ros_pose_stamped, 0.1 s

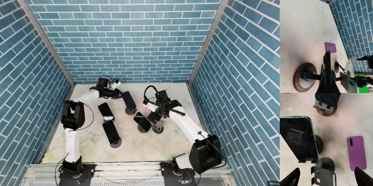R 298 -168 157, 32 33 -89, 81 -58 7, 93. L 481 40 138, 10 -91 -41, -40 -41 82, 8. Camera -124 -76 884, 65 -1 -76, -2 -100 -1
right_pose: {position: {x: 0.2980, y: -0.1682, z: 0.1571}, orientation: {x: -0.860, y: -0.452, z: -0.225, w: 0.076}}
right_gripper: {position: 0.0928}
left_pose: {position: {x: 0.4815, y: 0.0395, z: 0.1377}, orientation: {x: 0.825, y: -0.148, z: 0.152, w: 0.523}}
left_gripper: {position: 0.0077}

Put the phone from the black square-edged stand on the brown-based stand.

right_pose: {position: {x: 0.2848, y: -0.1342, z: 0.1890}, orientation: {x: -0.840, y: -0.418, z: -0.330, w: 0.108}}
right_gripper: {position: 0.0930}
left_pose: {position: {x: 0.4715, y: 0.0396, z: 0.1891}, orientation: {x: 0.807, y: -0.152, z: 0.236, w: 0.520}}
left_gripper: {position: 0.0000}
